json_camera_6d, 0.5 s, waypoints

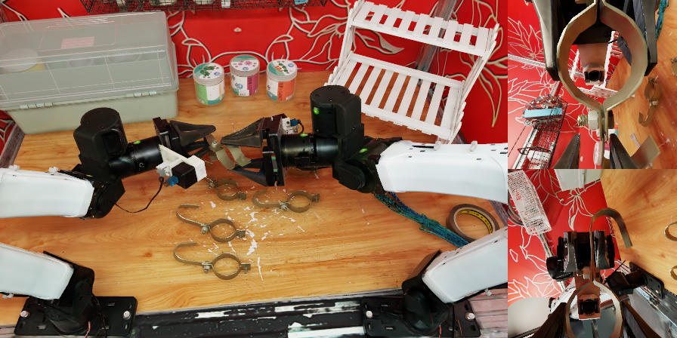R -37 -26 665, -97 4 22, 16 84 53, 51. L -82 -59 715, 91 -30 29, 9 82 56, 27. Camera 708, 1 -65 -76
{"right": {"position": [-0.037, -0.026, 0.665], "rotation": [0.162, -0.548, 0.821, 0.155, 0.835, 0.527], "gripper": 0.051}, "left": {"position": [-0.082, -0.059, 0.715], "rotation": [0.407, 0.486, -0.774, 0.088, 0.822, 0.562], "gripper": 0.027}}

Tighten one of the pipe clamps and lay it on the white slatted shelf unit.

{"right": {"position": [-0.036, -0.029, 0.663], "rotation": [0.152, -0.565, 0.811, 0.156, 0.824, 0.544], "gripper": 0.009}, "left": {"position": [-0.111, -0.050, 0.712], "rotation": [0.410, 0.473, -0.780, 0.085, 0.831, 0.549], "gripper": 0.028}}
